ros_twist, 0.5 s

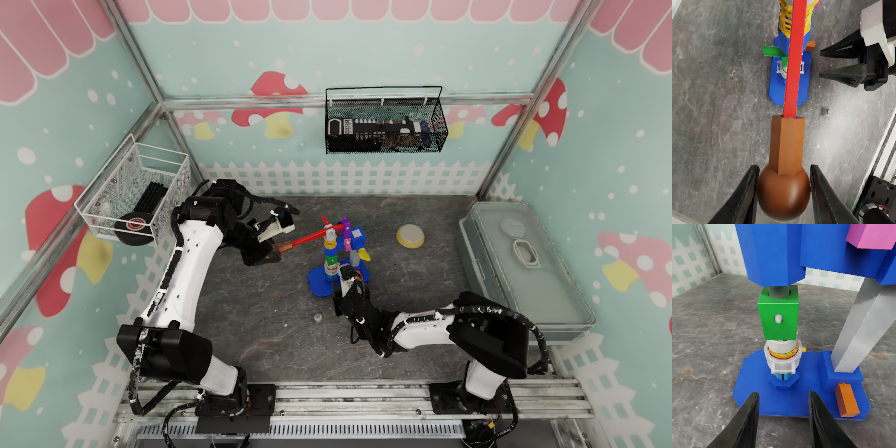R 289 28 106, 87 35 -34, 37 -93 -1, 37. L 299 207 255, 21 -45 -87, -91 -41 -1, 37. Camera -115 47 883, 63 -1 -78, -1 -100 0

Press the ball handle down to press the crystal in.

right_twist: {linear: {x: 0.000, y: 0.000, z: 0.000}, angular: {x: 0.00, y: 0.00, z: 0.00}}
right_gripper: {position: 0.037}
left_twist: {linear: {x: -0.006, y: 0.000, z: -0.017}, angular: {x: 0.03, y: 0.06, z: 0.00}}
left_gripper: {position: 0.025}
